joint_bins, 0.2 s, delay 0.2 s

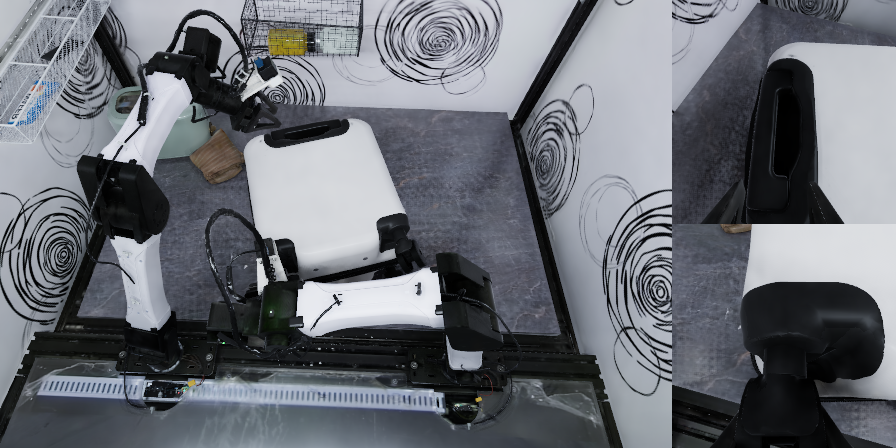R joints 91 104 84 -60 43 70, 110 67 175, 69 15 -71, 26 -96 5, 42. L joints -10 120 124 -64 45 50, 461 106 269, 22 -76 -61, -95 -30 4, 43. Camera -176 -43 894, 51 0 -86, 3 -100 2

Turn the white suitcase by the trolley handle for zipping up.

128 130 130 126 128 129 100 126 133 132 130 126 125 122
